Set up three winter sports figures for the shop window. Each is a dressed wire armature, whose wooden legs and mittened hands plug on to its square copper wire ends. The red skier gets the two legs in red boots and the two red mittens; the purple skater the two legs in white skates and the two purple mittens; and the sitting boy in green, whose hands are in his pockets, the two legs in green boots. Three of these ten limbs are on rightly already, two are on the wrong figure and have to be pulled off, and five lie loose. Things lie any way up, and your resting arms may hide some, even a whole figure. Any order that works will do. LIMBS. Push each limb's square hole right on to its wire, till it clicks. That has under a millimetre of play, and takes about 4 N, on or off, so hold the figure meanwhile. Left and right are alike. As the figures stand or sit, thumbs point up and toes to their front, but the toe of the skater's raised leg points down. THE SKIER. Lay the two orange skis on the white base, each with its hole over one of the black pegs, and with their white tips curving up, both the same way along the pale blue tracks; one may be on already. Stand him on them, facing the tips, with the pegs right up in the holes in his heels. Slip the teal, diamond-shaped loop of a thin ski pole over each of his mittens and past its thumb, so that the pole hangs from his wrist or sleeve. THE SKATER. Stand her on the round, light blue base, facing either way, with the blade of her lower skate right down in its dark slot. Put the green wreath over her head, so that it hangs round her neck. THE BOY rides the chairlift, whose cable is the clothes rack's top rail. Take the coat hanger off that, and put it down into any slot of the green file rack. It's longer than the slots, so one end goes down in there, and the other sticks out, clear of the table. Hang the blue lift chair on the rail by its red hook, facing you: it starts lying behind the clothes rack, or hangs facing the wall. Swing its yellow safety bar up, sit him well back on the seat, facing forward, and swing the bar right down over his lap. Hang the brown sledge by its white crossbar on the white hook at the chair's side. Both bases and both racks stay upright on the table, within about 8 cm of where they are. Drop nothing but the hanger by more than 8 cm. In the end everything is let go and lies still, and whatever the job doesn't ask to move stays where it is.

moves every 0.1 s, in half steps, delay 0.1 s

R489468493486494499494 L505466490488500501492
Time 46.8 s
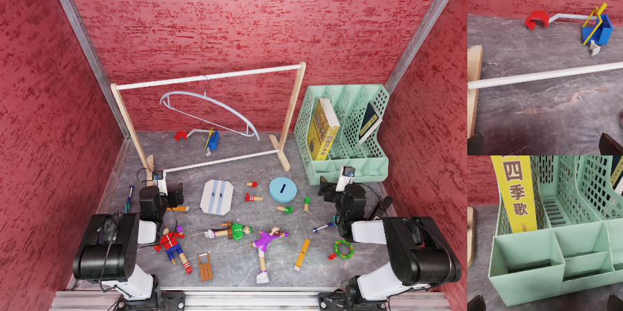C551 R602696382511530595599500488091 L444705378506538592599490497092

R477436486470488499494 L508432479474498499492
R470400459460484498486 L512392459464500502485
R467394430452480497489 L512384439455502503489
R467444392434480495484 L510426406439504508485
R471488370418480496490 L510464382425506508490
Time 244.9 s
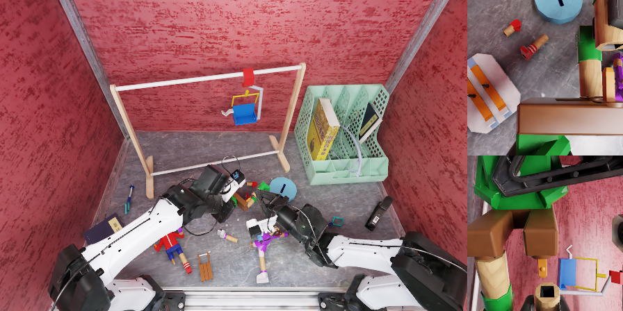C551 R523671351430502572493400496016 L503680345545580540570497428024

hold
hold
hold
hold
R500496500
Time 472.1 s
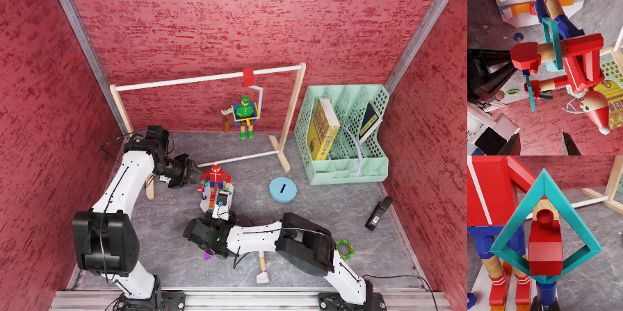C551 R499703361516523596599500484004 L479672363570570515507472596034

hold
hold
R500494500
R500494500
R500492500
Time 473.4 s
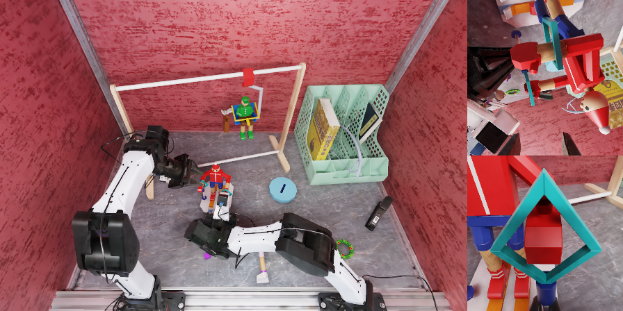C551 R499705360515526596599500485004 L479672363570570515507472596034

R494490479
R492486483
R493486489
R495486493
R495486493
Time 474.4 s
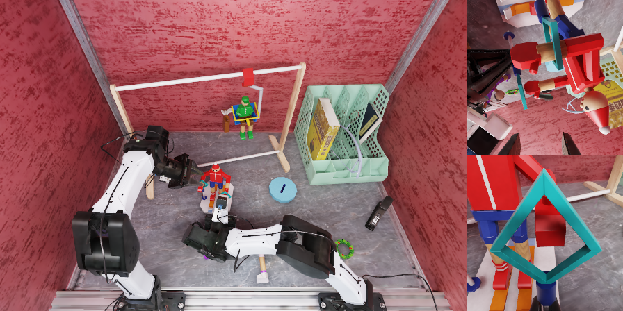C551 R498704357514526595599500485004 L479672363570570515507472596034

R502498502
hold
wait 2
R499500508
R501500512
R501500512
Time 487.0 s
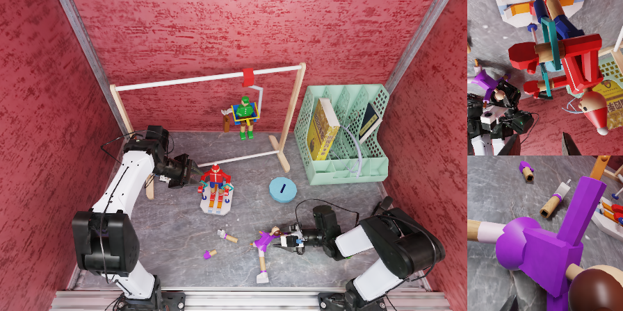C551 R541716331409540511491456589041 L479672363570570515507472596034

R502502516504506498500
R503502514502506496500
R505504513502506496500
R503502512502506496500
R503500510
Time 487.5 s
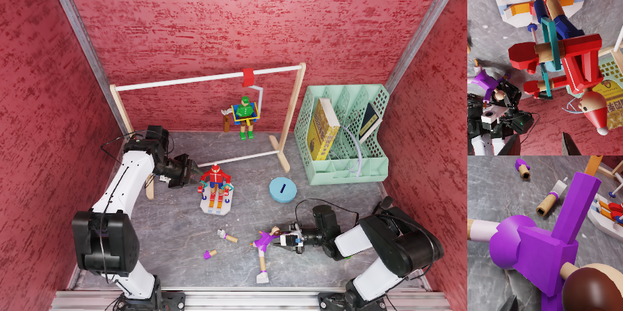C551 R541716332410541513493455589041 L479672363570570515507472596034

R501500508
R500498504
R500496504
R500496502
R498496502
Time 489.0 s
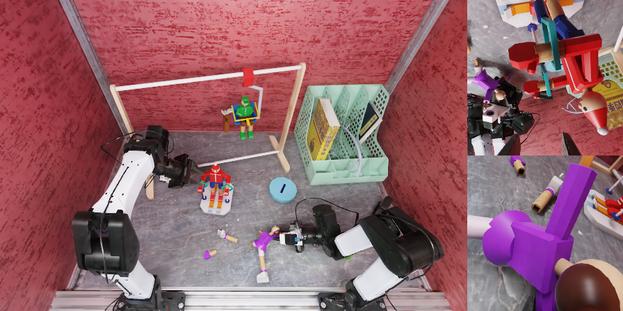C551 R541716334410541515494454589014 L479672363570570515507472596034

R500500496500498500487
hold
hold
hold
hold
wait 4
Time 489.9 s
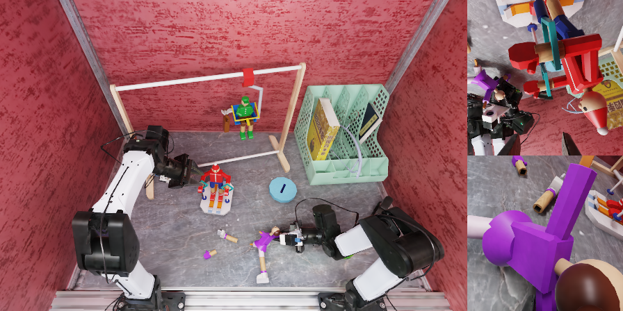C551 R541716333410541514493454589014 L479672363570570515507472596034

hold
R500474500 L501508488510510505500
R500446500 L502514476521522510500
R496430498492498499490 L500524466529530515500
R491432493480494498490 L498526460536536518500
R490474481457492492490 L496524459542540518500
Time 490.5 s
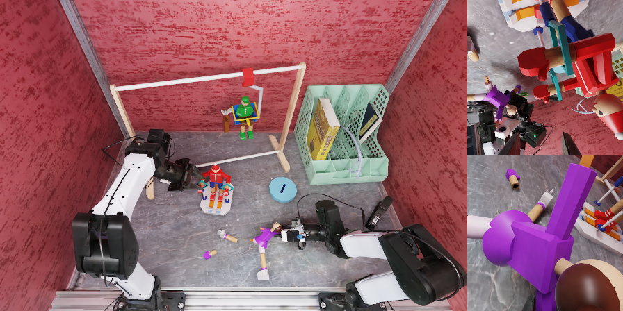C551 R540706334410540515493452587014 L479675359569572513516467593034

R491510469441490486490 L494524461544542521500
R490528461435490485490 L494526463544544521505
R490534459433488485490 L494528465544544521505
R490528461435488485490 L494528465544546521505
R490522463437490485490 L494528463544546521500
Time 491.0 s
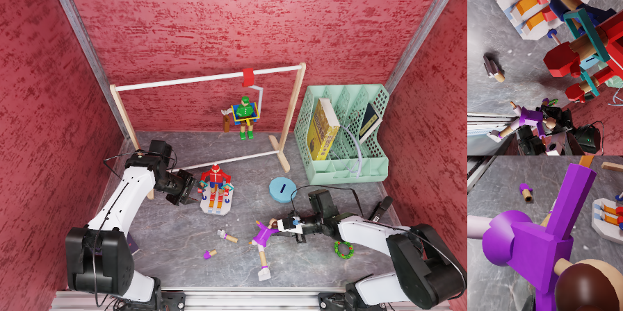C551 R538705332412548498487481597014 L479680351565575513541451577039

R490516463439490486490 L494526465544546521500
R490514459437490485490 L494526465544546521500
R492510459437490485490 L493526467544546521500
R492506457437490485490 L493526467544546521500
R493502453437490485490 L493526467542546520505
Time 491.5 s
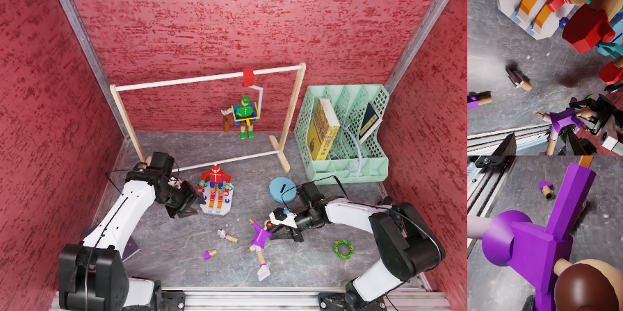C551 R536708330418552477482515597014 L479685343561579512564442550041

R493498451435490483490 L493526469542546520505
R493494451435488483490 L493528471542548520500
R493488449433488483490 L493528471542548518500
R491482449433490483490 L493528471542548518500
R491474447432490481490 L493526473542548518500
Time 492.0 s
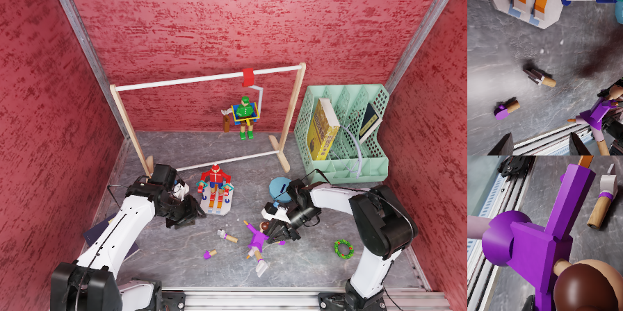C551 R533708326425549456480547586014 L478690335556582513580442518045

R495474453441492484490 L495526473542548518505
R498474460451494487490 L495526475542548518505
R504482464463498490490 L495528475542548518500
R503486470473500493490 L494528477542548518500
R502492478478500496490 L494528479542548518500
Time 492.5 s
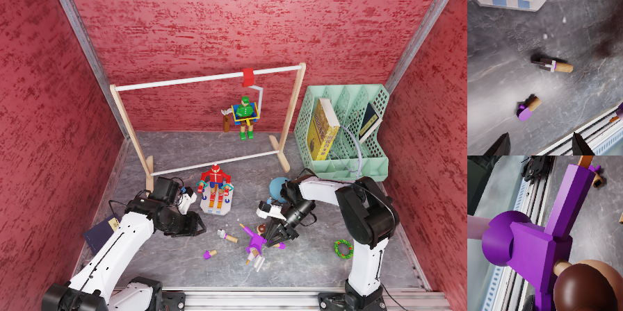C551 R532704322430543442481566572014 L478695328553584514584449482050

R500496482482500496490 L494528481542546518500
R500496484484500496490 L494530483542546518505
R500498484486498497490 L494530483541546516505
R499498486488498497490 L495530485541548516500
R501498492492500499490 L495530487541548516500
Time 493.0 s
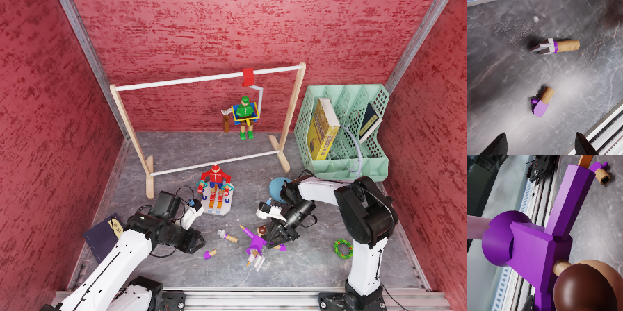C551 R532704320431541440482570569014 L477700322550585517579464450055

R500498496 L497532488543548516500
L499532490543548516500
L501534490543548516500
L501534494543548514500
L508542501539542512500
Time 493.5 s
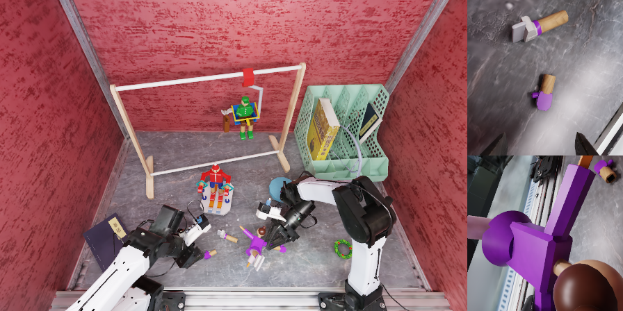C551 R532703319431539439482572567014 L477707316548585519561483423055

L513548507535536510500
L514534516527524507500
L510512521522512502500
L507496525518504500500
L504496519512502499500
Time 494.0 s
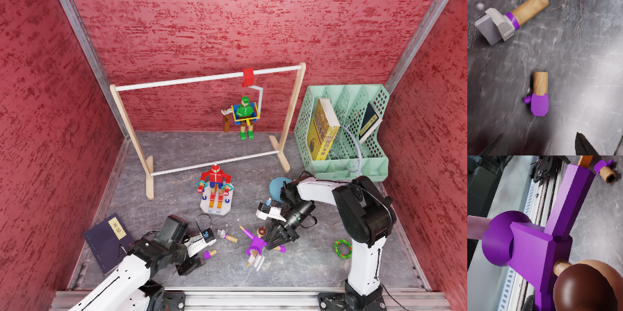C551 R532703319431539439482572567014 L478713315548585522547496412055

L503500512510502501500
L501500512508502501500
L501502508506502501500
L500502504
hold
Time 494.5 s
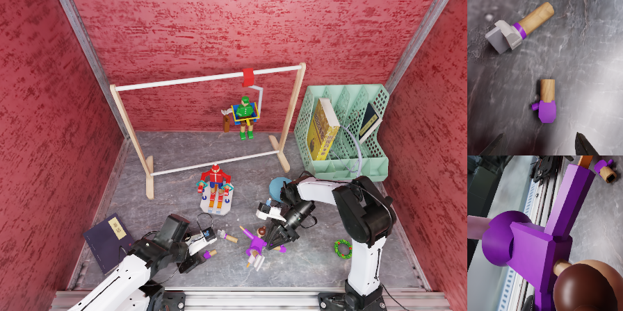C551 R532703319431539439482572566014 L479713317548584525546500411055

hold
hold
L508518503500500498500
L516530506
L516530506
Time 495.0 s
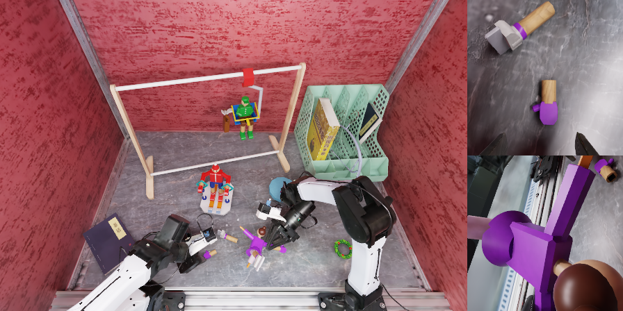C551 R532704319431539439482573566014 L479715317548584525545501411055

L519520512
L518510518505496494500
L518510520505496492500
L514508516503494494500
L515508512503494494500
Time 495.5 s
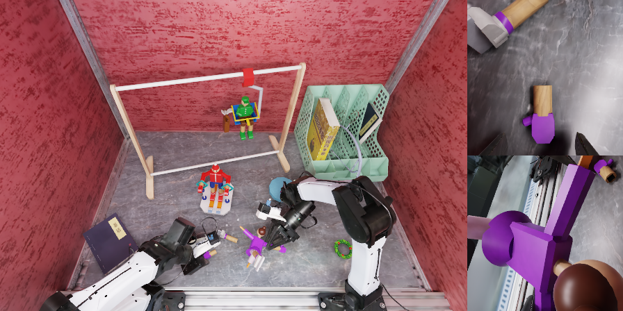C551 R532704319431539439482572567014 L481721317548585523544500410055

L515504512502496496500
L513508511
L513510511
L511506509500494496500
L507502507500494496500
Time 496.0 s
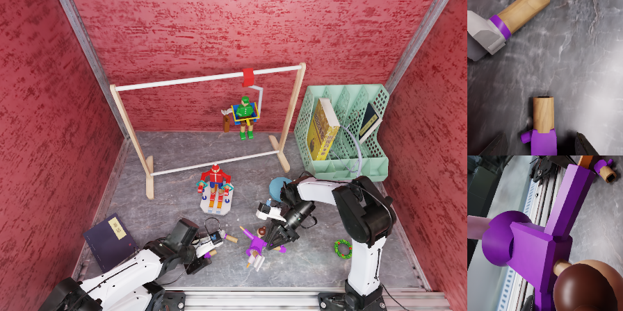C551 R532704319431539439482572567014 L483723319548584524544500410055

L503498506500494496500
L502498504
hold
hold
hold
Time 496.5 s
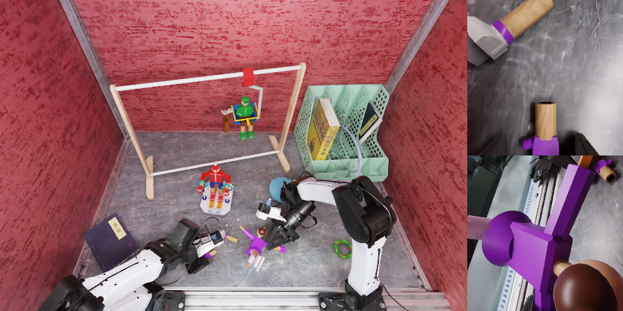C551 R532704319431539439482572567014 L484724319549583525545501411055

L502500500498498500460
L502500500498500500460
L500498500500500500464
L500498500500500500475
L502498500500500500475
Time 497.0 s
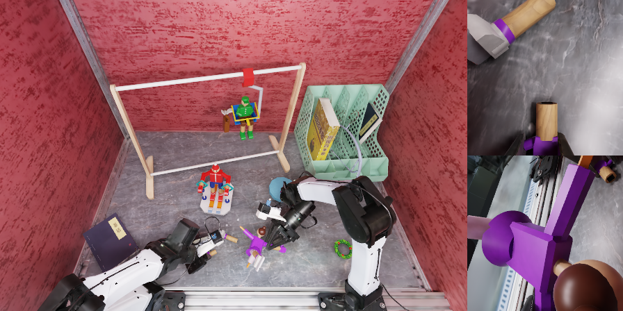C551 R532704319431539439482572567014 L484724319549584525546500411026

L502498500500500500475
hold
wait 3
R494488497495488489490 L500472500
R488474495492478481490 L502448500
R488476495492478481490 L504428504504508500490
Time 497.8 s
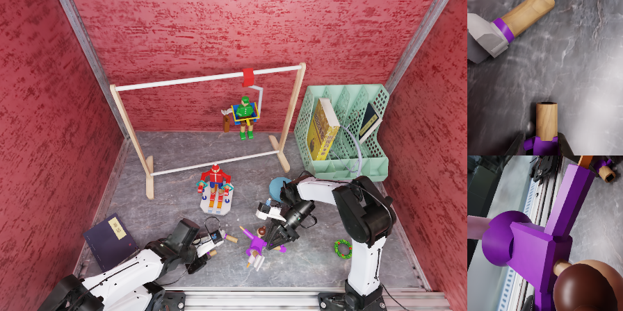C551 R532703320433540438482572567014 L484722319549584525546500411026

R497488488489484485490 L503424506506516505490
R510500481487492487490 L498448502509530511490
R509506487491494489490 L498466500512540515490
R507504491493496491490 L500476504514548516490
R505504492495496493490 L505476511519550514490
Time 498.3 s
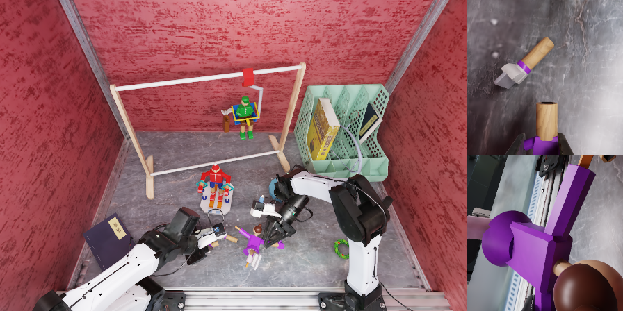C551 R530700319439542433481574564014 L486709322550583526535508407026

R503504494496496496490 L510468517521552512490
L514464520525554511490
L514462524525554509490
L514464524525554509490
L514464524525554509490
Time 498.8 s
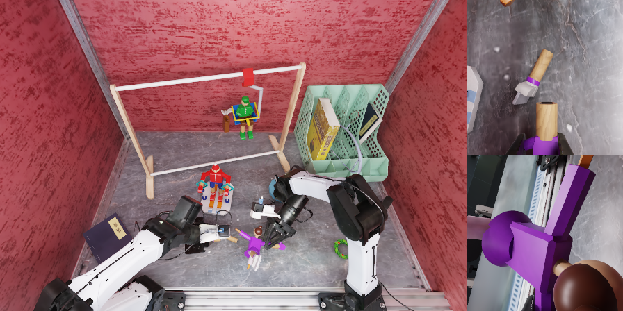C551 R531700318441542431482576562014 L488704327550584523506522403026

L514464524527556509490
L513464526527554509490
L515464526527554507490
L516466524527554507490
L516466524527552507490
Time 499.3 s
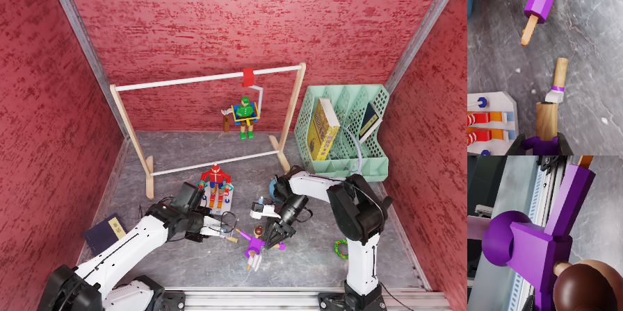C551 R531700318441542431482576562014 L491697334551583522476538411026

L520468522527552507490
L522470518527550507490
L517480510520538504490
L519490496512528501490
L521498488506518501490
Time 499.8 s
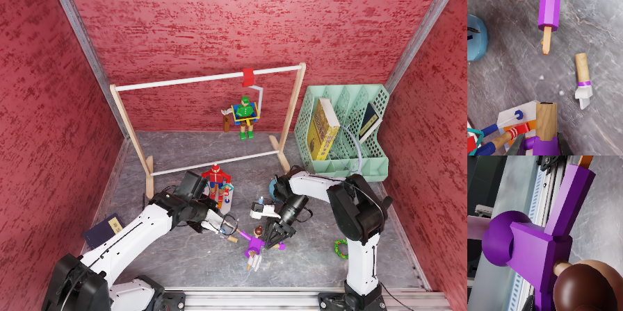C551 R531700318441542431482576562014 L494691339553582522453550427026

L524498486502514498490
L523500488502510498490
L521500494502506498490
L521500494
L519502496
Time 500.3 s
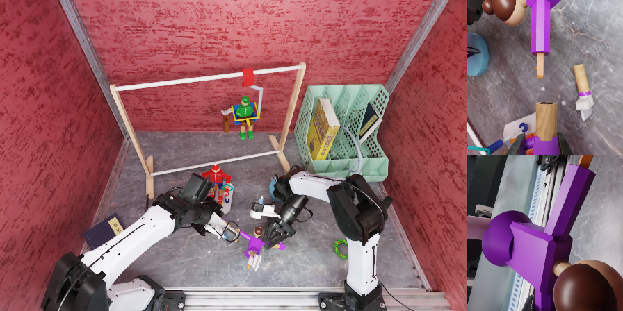C551 R531700318441542431482576562014 L498691336554582520447551432026

L510504499
L506504503
L502504504
L502506502
L502506502
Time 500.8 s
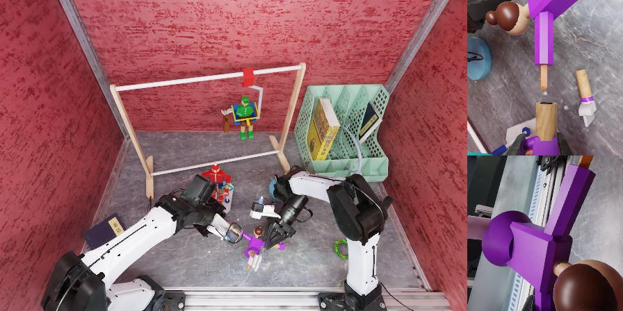C551 R531700318441542431482576562014 L500691335554581520447552433026

L502506502
L500506500
L500504500
hold
hold
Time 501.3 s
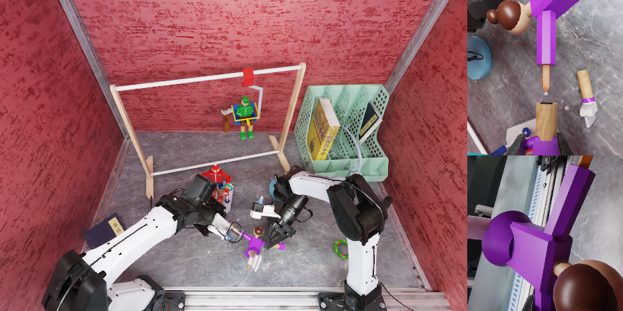C551 R531700318441542431482576562014 L500691336554581520448552432026

L498504498
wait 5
L506500497
L511500493
L511500495
L511500495
L512500497
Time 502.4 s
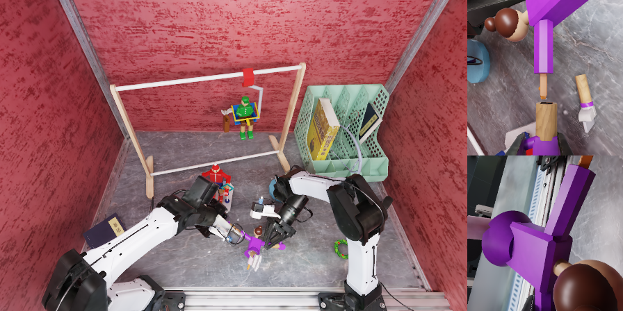C551 R531700318441542431482576562014 L501692335555581519447551432026

L510502497
L506502501
hold
hold
hold
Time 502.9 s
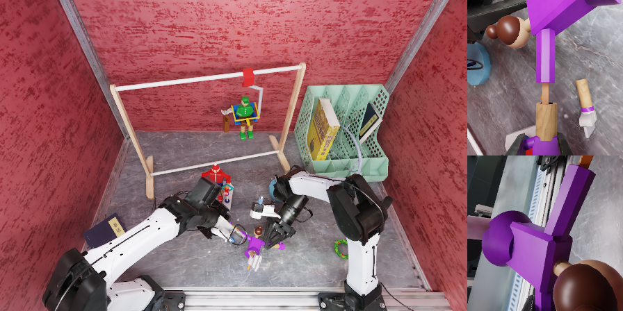C551 R531700318441542431481576562014 L503692334555581519448551432026

L506502499
L513502493
R496498504 L520504486500502498490
R493496505500502502490 L526504483
R487492511499504506490 L524502478497504494490
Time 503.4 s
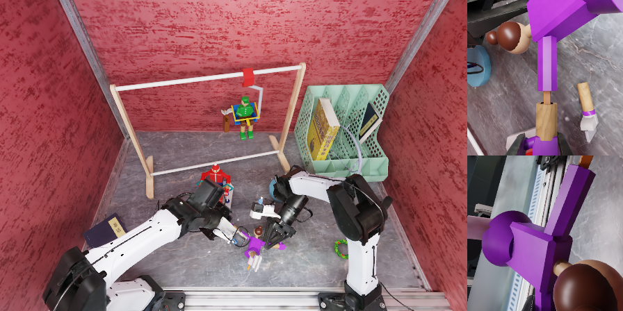C551 R531701318442543431481576563014 L504692333554581520447552433026

R480488514501506510490 L525498476495506493490
R476484518501510512490 L522498478493508491490
R472480521500510516490 L527494473491512489490
R472480521500510516490 L527494473491512489490
R472480521500510516490 L525494472491512489490
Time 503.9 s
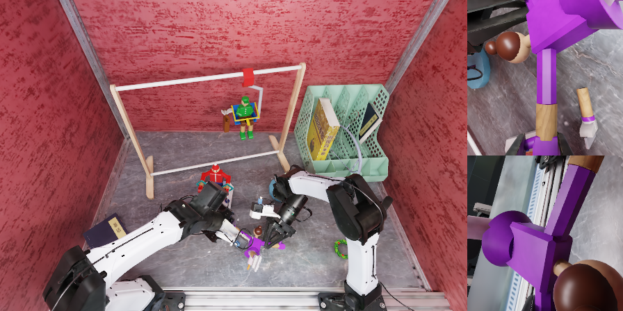C551 R530701319442543431481576563014 L506693333554582521448552432026

R478484514501508512490 L520494478493512491490
R483486510499508510490 L518494482495510493490
R487488507499506508490 L514496485497508494490
R492490503499506506490 L511496489496508496490
R496492500498504504490 L507496493498506496490
R500494498498504502490 L502496496498504498490
R503496494498502500490 L502496498
R502496496 L502496498
R502496496 L502496496
R502496496 L505496494
R502496496 L505496494
R503496494 L505496494
R502496496 L505496494
R502496496 L504496496
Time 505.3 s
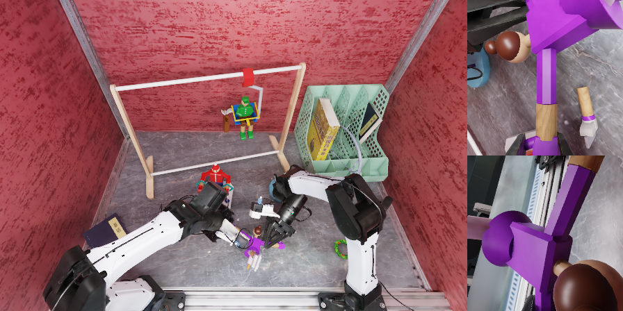C551 R530701319442543431481576563014 L506693333554582521448552432026

R500494498 L502494496
R500494498 L502494498
R500496500 L502494498
R500496500 L502494498
R500496500 L500494500
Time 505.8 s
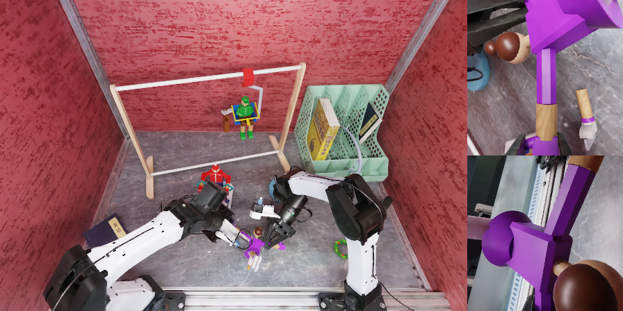C551 R531701318442543431482576562014 L506693332554582520447552432026

L500496500
hold
hold
hold
L500498500502500500514
L500498500502500500511
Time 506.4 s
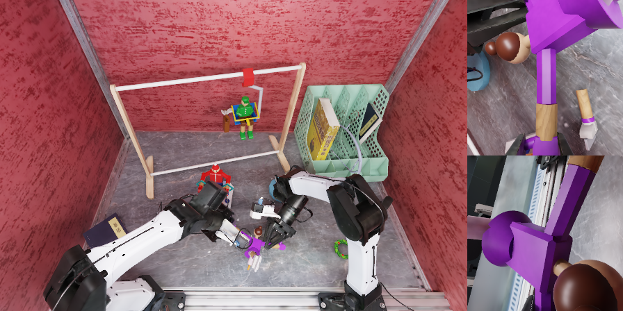C551 R531701318442543431482576562014 L506693332555581519447552432026

L500498500502500500510
L497500506
R504502498 L495500508
R504502498 L495500508
R504502498 L495500508
R504502498 L497500506
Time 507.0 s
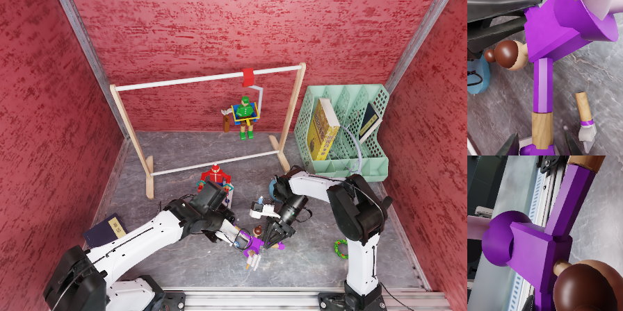C551 R530700319440542431482576562014 L506692331556581518447551432036

R504502498 L497502506
R504502498 L498502504
R504502498
R504502498
hold
